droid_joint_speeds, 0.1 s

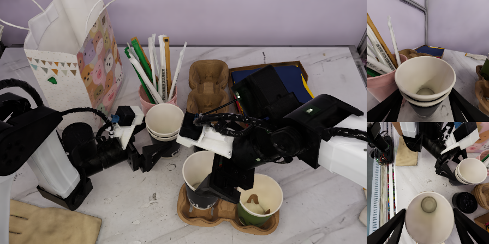R joints 35 73 59 -45 -27 -37, 205 -63 181, 11 62 -77, 98 -18 0, 88. L joints -24 123 32 85 34 3, 351 39 88, 53 -85 -7, -85 -53 2, 77. Camera -104 -30 722, 61 2 -79, 2 -100 -1

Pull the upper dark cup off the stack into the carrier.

[-0.03, 0.00, -0.12, 0.06, -0.03, -0.02, 0.08, 0.00, 0.00, 0.00, 0.00, 0.00, 0.00, 0.18]
